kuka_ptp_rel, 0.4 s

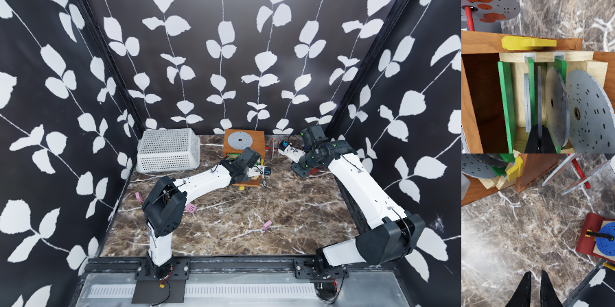R joints 14 83 85 -66 0 -35, 323 -219 235, 41 11 -91, 71 -67 24, 12. L joints -48 108 85 -25 -22 59, 384 -22 159, 68 -21 -70, -71 5 -70, 3. Camera -122 56 856, 64 -1 -77, -1 -100 1

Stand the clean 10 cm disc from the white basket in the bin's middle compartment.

R: GRIP(11.3)
L: PTP_REL {A1 0.00, A2 -0.15, A3 -0.33, A4 0.12, A5 0.02, A6 -0.02}
L: GRIP(0.0)
